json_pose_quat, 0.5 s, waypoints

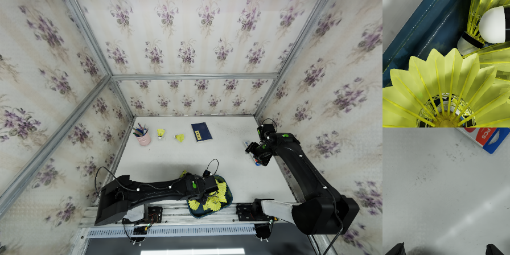R 248 -308 164, 19 0 -98, -70 -70 -13, 67. L 82 -5 71, 9 -23 -97, -52 -84 15, 28. Camera -58 53 791, 65 -2 -76, -2 -100 1
{"right": {"position": [0.248, -0.308, 0.164], "rotation": [0.035, -0.918, 0.384, -0.089], "gripper": 0.067}, "left": {"position": [0.082, -0.005, 0.071], "rotation": [0.101, 0.957, -0.263, 0.074], "gripper": 0.028}}

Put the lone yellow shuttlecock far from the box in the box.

{"right": {"rotation": [0.035, -0.918, 0.384, -0.090], "gripper": 0.068}, "left": {"position": [0.086, -0.009, 0.069], "rotation": [0.106, 0.954, -0.264, 0.093], "gripper": 0.016}}
